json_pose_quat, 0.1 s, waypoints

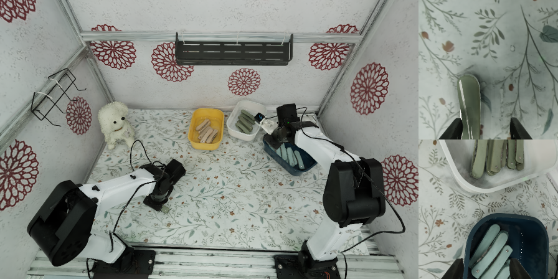R 459 -235 133, 58 8 -81, 63 -67 39, 46. L 210 224 33, 16 25 -95, 92 -40 5, 45. Camera -102 6 792, 63 3 -77, 3 -100 -1
{"right": {"position": [0.459, -0.235, 0.133], "rotation": [0.089, 0.865, 0.395, 0.294], "gripper": 0.046}, "left": {"position": [0.210, 0.224, 0.033], "rotation": [0.062, -0.825, -0.544, -0.140], "gripper": 0.045}}

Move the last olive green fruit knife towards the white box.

{"right": {"position": [0.447, -0.238, 0.131], "rotation": [0.087, 0.867, 0.396, 0.290]}, "left": {"position": [0.199, 0.235, 0.020], "rotation": [0.099, -0.824, -0.539, -0.144], "gripper": 0.046}}
